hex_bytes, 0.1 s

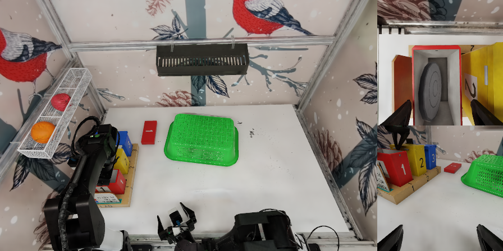R -88 806 238, -49 16 86, 87 0 50, 90. L -360 745 365, -42 91 1, -1 -2 100, 73. Camera 894, -2 78 63, 100 3 0

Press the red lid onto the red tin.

80080080080080080000081C88C72D7B98C38CE2E5
